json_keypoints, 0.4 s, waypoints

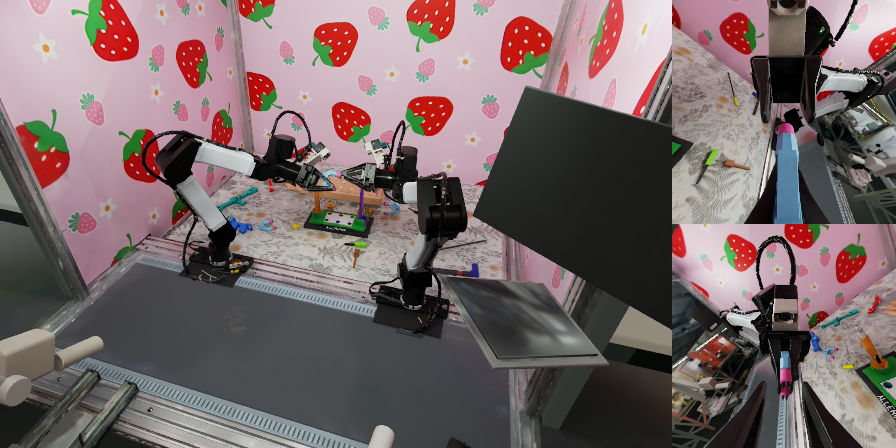R 191 -52 272, -6 100 -2, 74 3 -68, 38. L 163 -4 242, -10 -98 -16, -74 -3 68, 12. Camera -871 -350 872, 78 25 -58, 30 -95 0
{"right": {"points": [198.3, -171.6, 274.7, 169.9, -52.6, 292.0, 212.8, -50.9, 252.7]}, "left": {"points": [175.8, 113.7, 260.2, 151.4, -4.7, 252.5, 175.2, -3.7, 230.6]}}

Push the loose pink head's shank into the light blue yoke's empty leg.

{"right": {"points": [197.9, -148.1, 271.0, 169.8, -29.2, 289.0, 212.9, -27.5, 249.0]}, "left": {"points": [175.8, 113.7, 260.2, 156.0, -4.5, 248.3, 170.7, -3.9, 234.7]}}
